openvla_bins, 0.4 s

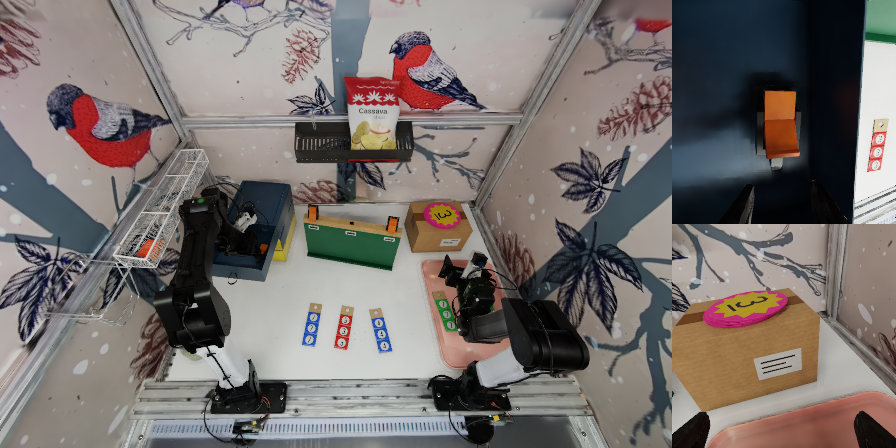R 415 125 899, 20 -65 74, 97 22 -7, 96. L -253 88 824, 31 48 82, 94 -4 -33, 35. Camera 899, -1 -64 -77

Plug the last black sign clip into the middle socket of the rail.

128 128 128 128 128 128 255 129 129 128 127 128 129 95
